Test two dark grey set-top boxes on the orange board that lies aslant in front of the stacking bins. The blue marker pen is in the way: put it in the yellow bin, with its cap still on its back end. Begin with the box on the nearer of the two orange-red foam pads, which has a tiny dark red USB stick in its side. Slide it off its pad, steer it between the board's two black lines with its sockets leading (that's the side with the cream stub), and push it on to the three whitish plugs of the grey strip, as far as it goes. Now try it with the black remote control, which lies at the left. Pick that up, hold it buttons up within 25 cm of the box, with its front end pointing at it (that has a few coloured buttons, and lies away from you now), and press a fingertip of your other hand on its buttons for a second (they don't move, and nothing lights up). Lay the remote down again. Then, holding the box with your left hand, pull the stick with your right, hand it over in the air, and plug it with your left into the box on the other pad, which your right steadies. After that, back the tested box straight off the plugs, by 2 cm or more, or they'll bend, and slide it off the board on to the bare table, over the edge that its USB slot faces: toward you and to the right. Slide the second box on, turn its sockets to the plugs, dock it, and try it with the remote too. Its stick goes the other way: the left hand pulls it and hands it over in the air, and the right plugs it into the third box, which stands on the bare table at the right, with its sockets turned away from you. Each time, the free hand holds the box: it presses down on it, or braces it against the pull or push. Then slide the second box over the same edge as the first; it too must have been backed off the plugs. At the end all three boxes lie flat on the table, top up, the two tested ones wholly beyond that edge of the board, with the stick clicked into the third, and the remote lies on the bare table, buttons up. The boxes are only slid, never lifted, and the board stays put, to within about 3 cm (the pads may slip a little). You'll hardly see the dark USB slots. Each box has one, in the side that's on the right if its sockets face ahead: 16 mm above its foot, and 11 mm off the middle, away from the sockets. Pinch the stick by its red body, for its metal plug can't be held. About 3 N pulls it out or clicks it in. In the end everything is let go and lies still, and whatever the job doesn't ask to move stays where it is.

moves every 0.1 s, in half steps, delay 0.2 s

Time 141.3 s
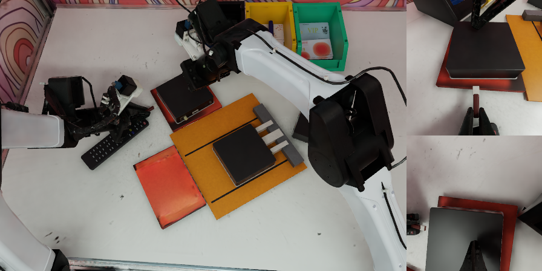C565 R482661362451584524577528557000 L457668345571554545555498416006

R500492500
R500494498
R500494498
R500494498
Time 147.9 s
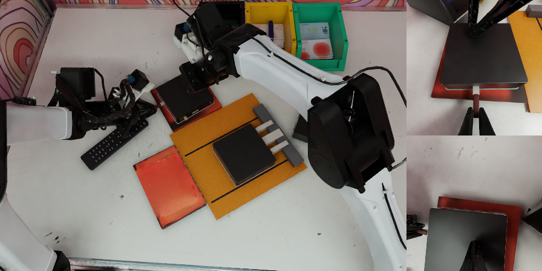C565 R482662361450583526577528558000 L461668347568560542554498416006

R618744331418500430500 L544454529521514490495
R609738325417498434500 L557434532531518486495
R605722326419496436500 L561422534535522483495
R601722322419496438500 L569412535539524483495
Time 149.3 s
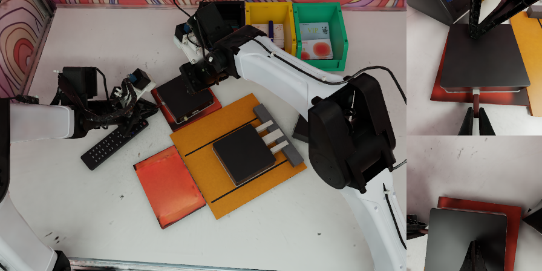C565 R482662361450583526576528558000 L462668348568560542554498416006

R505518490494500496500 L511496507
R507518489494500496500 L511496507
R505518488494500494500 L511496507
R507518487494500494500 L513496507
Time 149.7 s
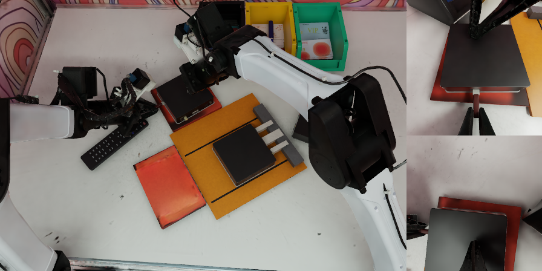C565 R482662361450583526576528558000 L462668348568560542554497416006

R507518487494500494500 L513496507
R507518489494500494500 L511496507
R507518487494500494500 L511496507
R505518488494500496500 L513496507
R507518487494500494500 L511496507
R507518487494500494500 L511496507
R507518489494500494500 L511496507
R507518487494500494500 L511496507
R507518487494500494500 L511498507
R552616424459500467500 L519482513510506499495
R600710358427500439500 L527466518518510495495
R625760300406496425500 L561420532539524485495
R651810238383492409500 L594374545560536475495
R647800242385492410500 L592374545560536475495
R628778232384488419500 L616340543574546470495
R611774219382484423500 L642304543587558463495
R611772219382484423500 L646298543591560461495
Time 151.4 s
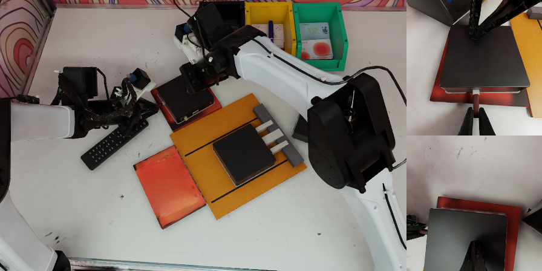C565 R482663361450583526577528558000 L462668348568560542554497416006

R609772217382484425500 L648290541593562459495
R609772217382484425500 L641292537589560459495
R609772217382484425500 L639292536589560459495
R582728287409488441500 L599352533564542471495
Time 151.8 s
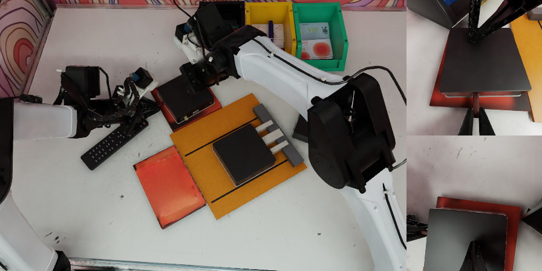C565 R482662361450583526577528558000 L463668349568560542554498416005

R557680357437492457500 L560412528537524483495
R534600415462496475500 L531446516521514490495
R510520473489498493500 L504482506506504498495
R506524479490498495500 L502490502502502500495
R505522484492498495500 L498498498498500500495
R503520486492498495500
R505520488492498495500
R505520486492498495500
R505520486492500495500
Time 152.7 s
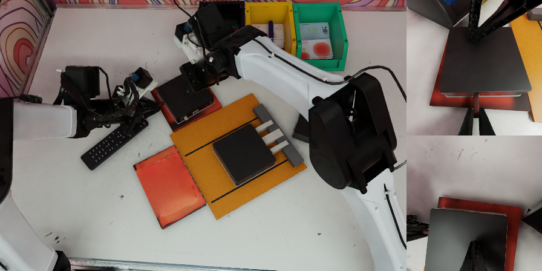C565 R482662361450582526576528558000 L463668349568559542554498416006

R503520486492500495500
R505520486492500495500
R505520486492498495500
R505520486492498495500
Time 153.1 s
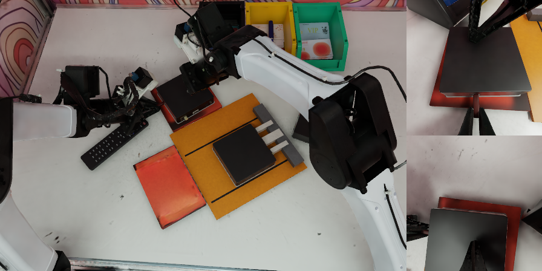C565 R482662361450582526576528558000 L463668349569560542554498416006

R505520486492498495500
R505520486492498495500
R505520486492500495500
R505520486492500495500
R505520486492498495500
R505522486492498495500
R505520486492498495500
R505522486492498495500 L500500500500500502517
R505520486492500495500 L500500500500500502517
R505522486492500495500 L500500500500500502514
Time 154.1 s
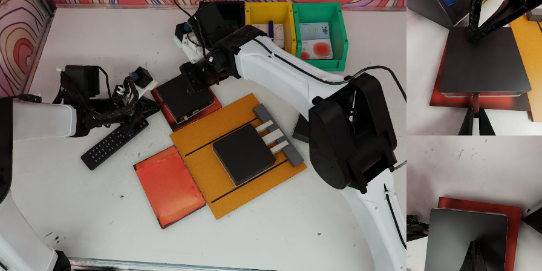C565 R482662361450582526576528558000 L463668349569560542553498416008

R505522486492498495500
R505522486492498495500
R505522488492498495500
R505520488492500495500 L490498499
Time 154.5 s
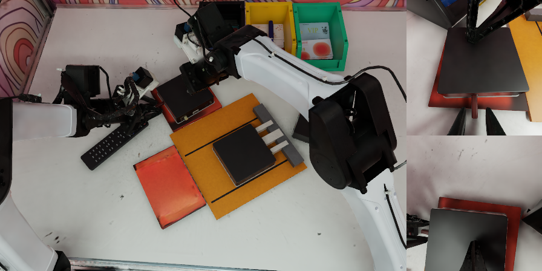C565 R482662361450582526576528558000 L464668348569560541553498415021

R505520488492500497500 L483492493
R505520488494500496500 L475486488
R503518490496498496500 L468482480
R503518490 L468490478
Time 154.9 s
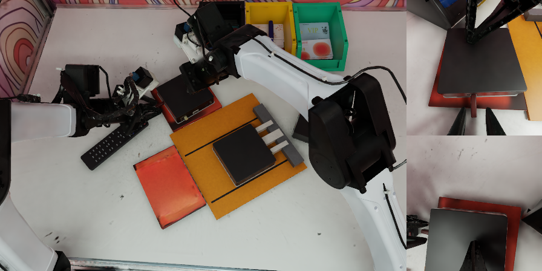C565 R482662361450583526577528558000 L463666348569560542552499415021

R503518490496498496500 L476500474494500498500
R501504492494500496500 L488500473492502497500
R502492494494500496500 L494496472490502497500
R500468496496500498500 L496482472490504499500
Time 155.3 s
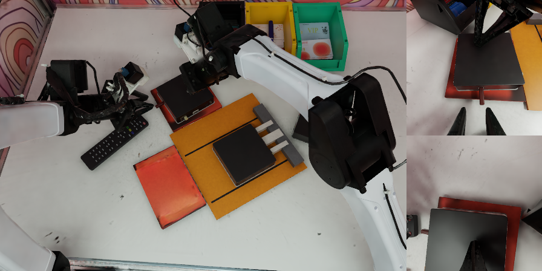C565 R482662361450583526577528558000 L459662348567560544554502416021

R500446498 L498474472488506499500
R504414496504496502500 L500468476488512503500
R508386495510492505500 L502464478488518505500
R527382482519462507514 L508474477489528513512
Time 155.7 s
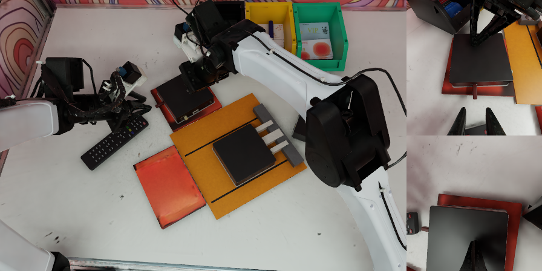C565 R483662359454586520578528556000 L459657346568562541551500414021

R546376470527434506514 L516486471487538517512
R573382452535412505525 L524500470486546521515
R595388451541400507515 L526516468484550525509
R600396446543394513523 L528538466480552528514
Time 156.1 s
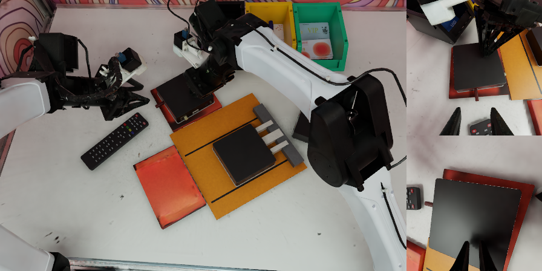C565 R489661351456589507564527572020 L460647347568566533538507408036

R592402445545390517515 L521546462478552532509
R588412439544388519522 L518546467478550534514
R587418435542388519515 L516542469479550536509
R588422439542392519523 L514542471481550536513
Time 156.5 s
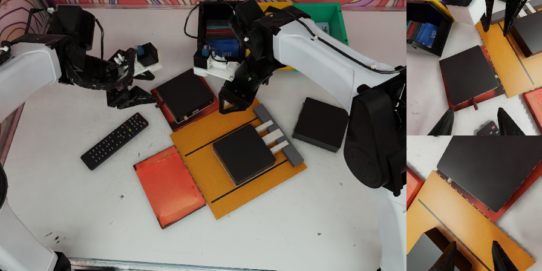C565 R508659340457590490523522595049 L467646348565574515512509401053

R592428441541396517515 L512542471481548536509
R582440448537410515518 L508544471481544536512
R575454454533422512511 L504542472480540534507
R550476474531444510506 L500542472480534530508
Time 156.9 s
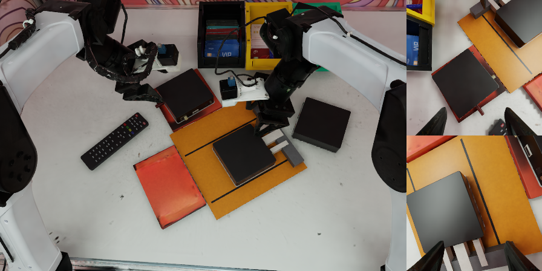C565 R523657329461589476475515596076 L472646349555583501486511402069

R533494491527462508500 L496542472482530527505
R517494509525478508500 L492542471480524524505
R506488526527488510500 L490542471480518522500
R503476534527494510500 L488542471479510518500
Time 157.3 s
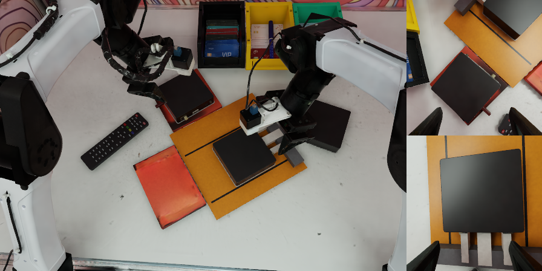C565 R529662322466589468453513587082 L475646350546589494469510405078

R500470532525498508500 L486542471481506513500
R502464532523500508500 L486540475481502511500
R502464528521500506500 L486540479483500509500
R502462526521500506500 L489538481483500507500
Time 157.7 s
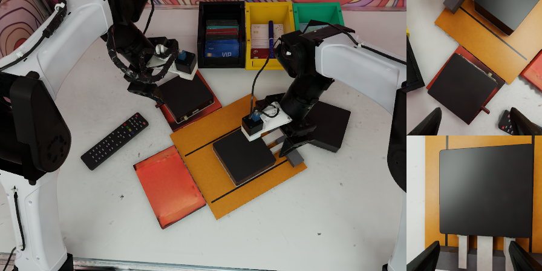C565 R529664322466589470451510587082 L475646349542590491464508407079

R502462526519502507500 L489538481483500507500
R502462524519502507500 L491534483484500507500
R501464518514500505500 L493522486490500505500
R499476510510500503500 L495508492
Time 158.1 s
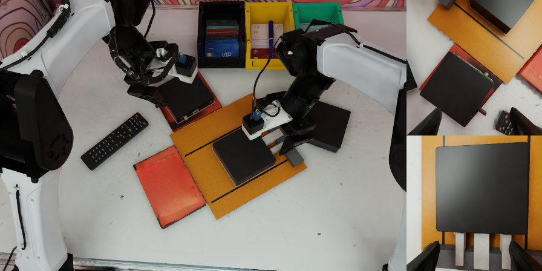C565 R529662324464590474451506587082 L474650348540591486464501407079

R498492504 L498500496
L498500496
hold
hold
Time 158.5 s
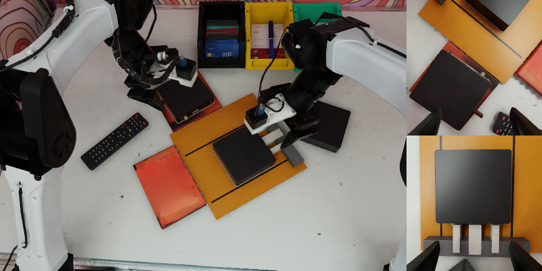C565 R529658326463590479451501587082 L474651347539591485464500407079

hold
hold
hold
hold
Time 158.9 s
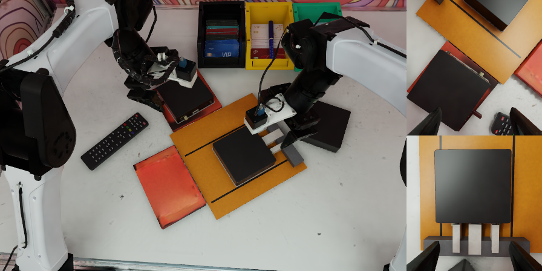C565 R530658326463590479451501587082 L473652347539591484464499407079

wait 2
L502496500
R502514500 L502496500
R504526500 L500496502
R504540498 L500494502
R506550494496502500500 L502494502
R501550492 L502496502
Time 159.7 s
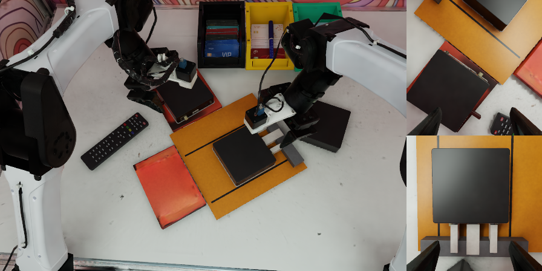C565 R529660326463590480451499587082 L473652346539591483464498407079

R497546492 L500496502
R493540492 L500496502
R489534491 L500496502
R489530489 L502496502
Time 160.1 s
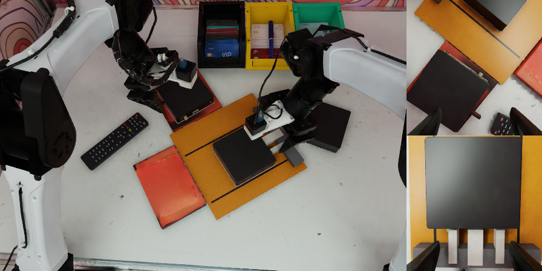C565 R530665326462591480451499587082 L473652346539591483464498407079

R489528487494502498500 L502496502
R485526483494500498500 L502496502
R480526479492500499500 L500496502
R474524474492502499500 L500496502
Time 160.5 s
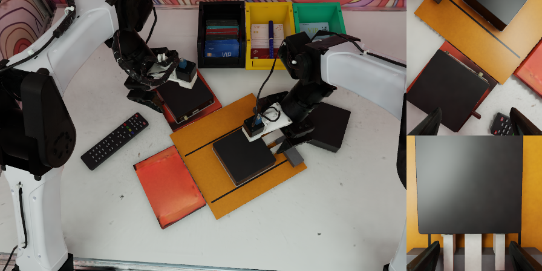C565 R528667326462591481452498588082 L473652346539591484464499407079

R468520470492502499500 L500496502
R463518467492502499500
R457514467494502500500
R457512467494502500500
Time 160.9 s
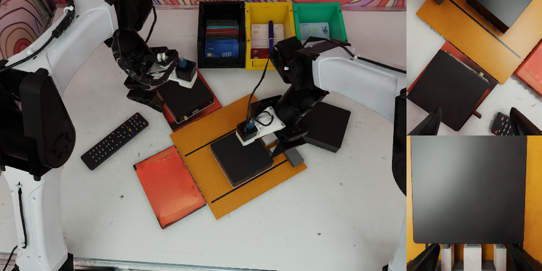C565 R525668324463591481451499587082 L473652347539591484464499407079

R457508467494502500500
R462504471494502502500
R466502474496504502500
R476502480496504502500
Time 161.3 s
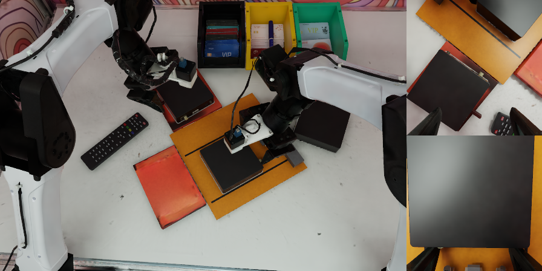C565 R519669320464591480451500587082 L473652347539591484464499407079

R485500485496504504500
R500486494
R514474501
R529440510
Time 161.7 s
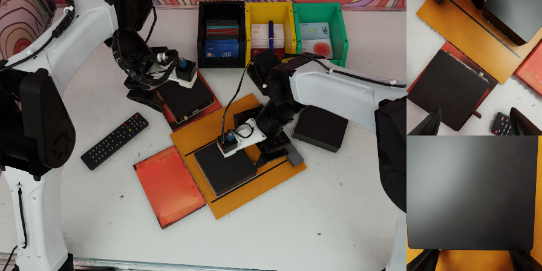C565 R517670319465591480452501588082 L473652347539591484464499407079

R539404517
R552390524500514506500
R561392517500526506500
R579424510494552506500
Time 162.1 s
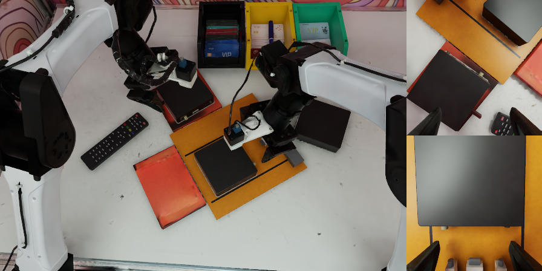C565 R522662324463591482455500589082 L473652347539591484464499407079

R587450511492576507500
R593470511491592509500 L506502496498504500500
R590476519495596510500 L511504491498508498500
R587474532501598512500 L528508476496522496500
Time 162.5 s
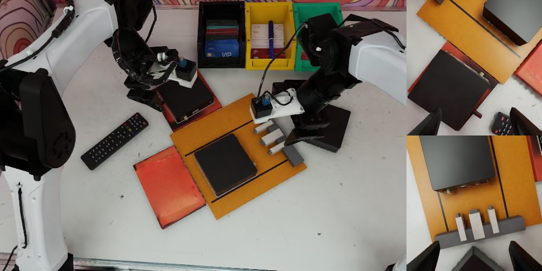C565 R537653326459591493485500599082 L474651347539591485464500407079

R585472538503598512500 L543516461494534496500
R589474539505600512500 L564524443491550493500
R591474541505600510500 L575536430487562493500
R595476539505600508500 L575548426483562493500
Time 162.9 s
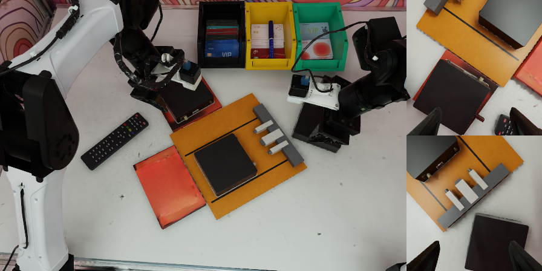C565 R553649328458590514534502594082 L479649344538591482452503412079

R597476541506598506500 L569554427479558494500
R591478539508588503500 L547556438482544495500
R585480538508578501500 L530554452484534495500
R565482533508562501500 L514552467484520497500
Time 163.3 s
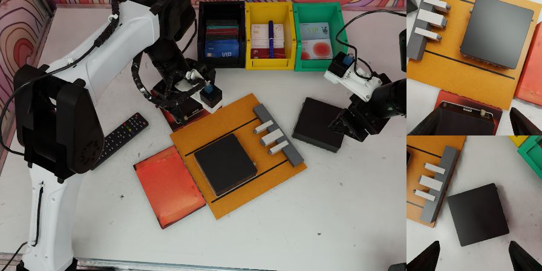C565 R568647332467589532574503568082 L492653335533589469428503431079

R550486528508548501500 L500552476484510499500
R530488520508530501500 L496548480484504501500
R517488517508518501500 L497542482486502503500
R511488513510510499500 L497538484486502503500
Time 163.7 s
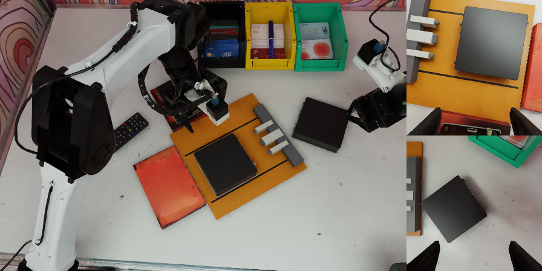C565 R575646334477589539588503547082 L494656333532588466422504437079

R507488514510508499500 L497538484486502503500
R507488514510506499500 L497538484486502503500
R505488514510504499500 L497538484486502503500
R505490512510502499500 L497532484488500501500
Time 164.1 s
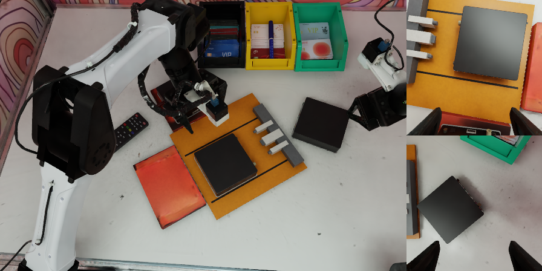C565 R576646335478589540590503544082 L494657333532588465422503437079

R505492508506502500500 L497520488492500501500
R502496504 L500506494
hold
hold
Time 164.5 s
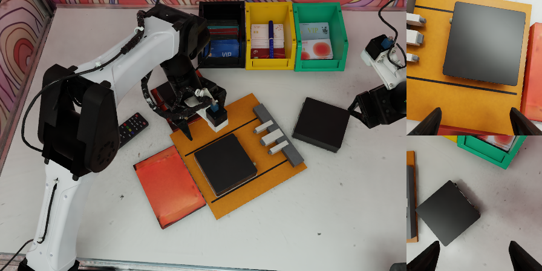C565 R577645336479588543590501543082 L493661330530587460422499438079

hold
hold
L502508500
L502516498
L503528492500502500500
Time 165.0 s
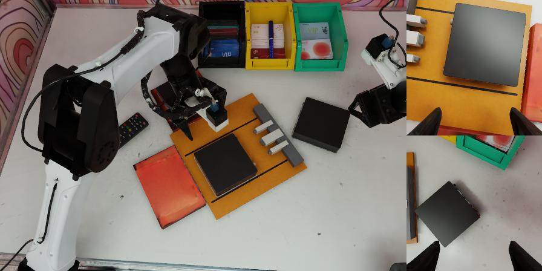C565 R577645336479588543591501542082 L494661331531587461422500438079

L505534488
L507530491
L508524495
L507510489
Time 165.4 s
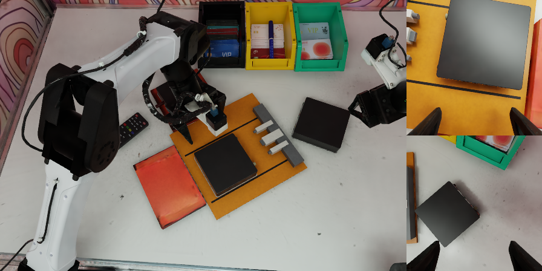C565 R577645336479588543591501542082 L493666329530586460422498438079

L504504480
L502498470
L506484471
L514480469
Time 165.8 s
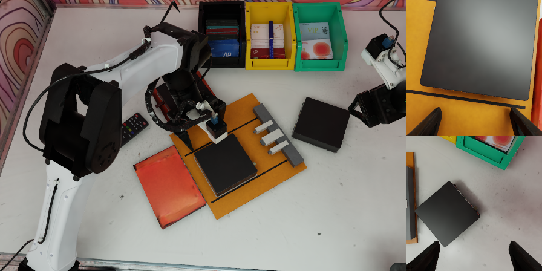C565 R577645336479588543591501542082 L493670327530586458421498438079

L524480468
L533480463504500500500
L539478457
L542480451500490496500
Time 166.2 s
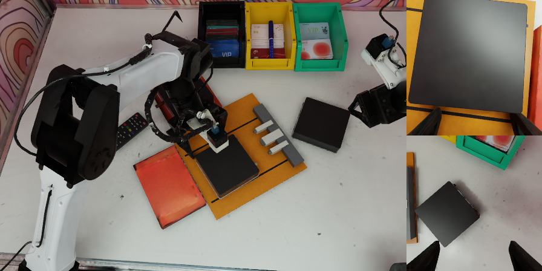C565 R577645336479588543591501542082 L495670322530586458421498439079

L544480449495480492500
L546478450493468486500
L549478454493460484500
L553478456495458482500
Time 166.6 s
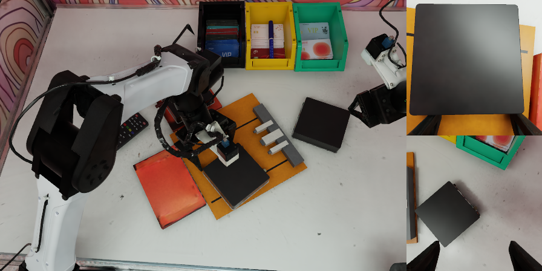C565 R577645336479588543591501542082 L500670313533584458424498436079

L559476457495456482500
L565476461495456480500
L570476465494456478500
L572476469494456476500
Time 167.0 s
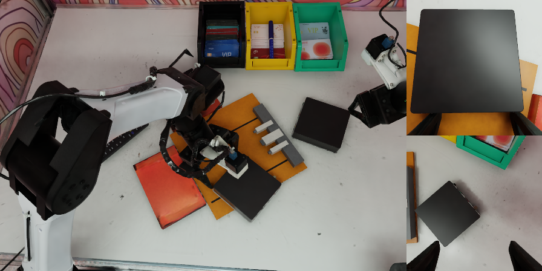C565 R577645336479588543591501542082 L504670304545581462437498422079

L574474472496456476500
L576474474496456476500
L578474474496456476500
L577474478496456478500
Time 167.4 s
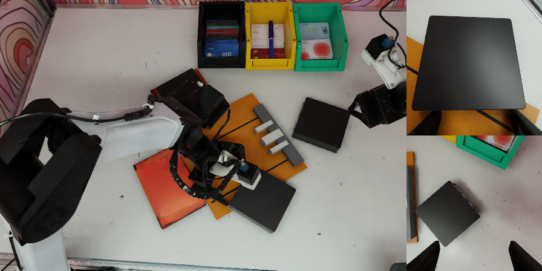C565 R577645336479588543591501542082 L511670297557576468453498412079

L575476478496454478500
L575478484499454482500
L571478491503452484500
L570484495503452488500
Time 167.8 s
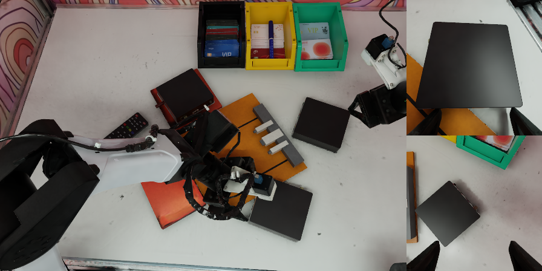C565 R577645336479588543591501542082 L520670289567570475468497405079

L564488495503452490500
L566488501503456490500
L573482511507460487500
L580478522509468487500
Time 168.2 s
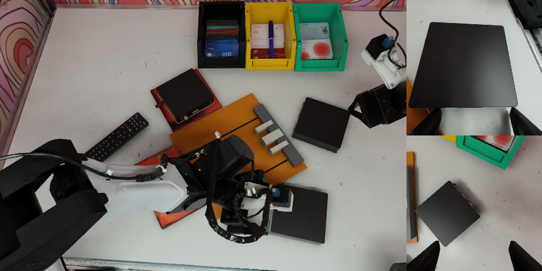C565 R577645336479588543591501542082 L528671283571569484483495402079

L582478528509476489500
L586478530507482489500
L582478526507484491500
L580480522507486491500
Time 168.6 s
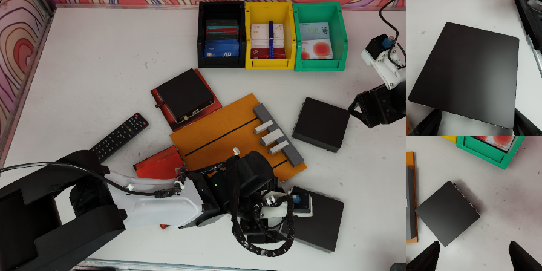C565 R577645336479588543591501542082 L538671282573568491491496401079

L578480520508488493500
L580480520508488493500
L578480518506488494500
L577480516506488494500
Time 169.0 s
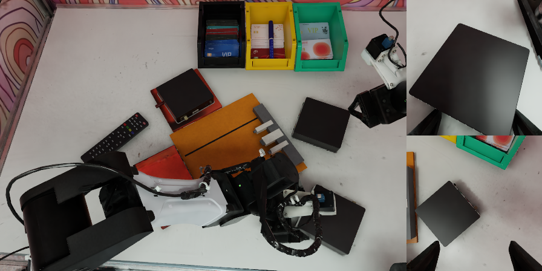C565 R577645336479588543591501542082 L548671283573567492492497400079

L577480516506490494500
L577480516508490493500
L577480516508490493500
L575482514506490494500
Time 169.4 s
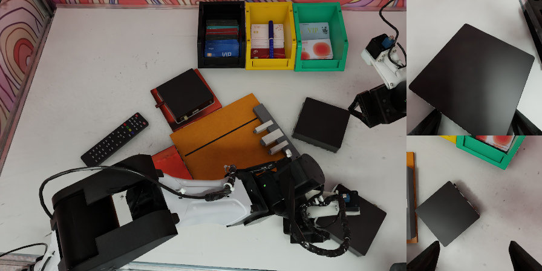C565 R577645336479588543591501542082 L559671283573567492492497400079

L575482514506490494500
L565482515506488494500
L555482514506488494500
L537482515506488496500
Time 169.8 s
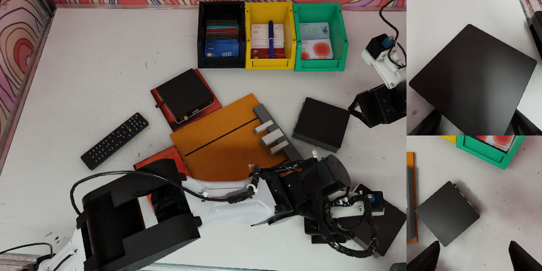C565 R577645336479588543591501542082 L568671283574567492492497400079

L527482514506490494500
L505476516506490494500
L489468517506490494500
L460450531504484494500
